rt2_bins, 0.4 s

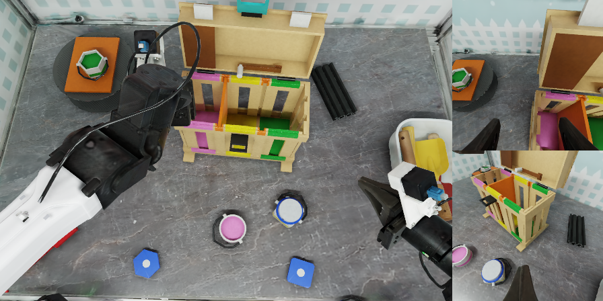R 249 -226 208, 72 57 -40, 62 -78 2, 0. L 416 121 238, 84 1 -55, 3 -100 2, 62. Camera 122 1 729, 33 2 -94, 3 -100 -1

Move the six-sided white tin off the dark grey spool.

0 128 128 128 128 128 128 255 145 160 115 127 144 138 51
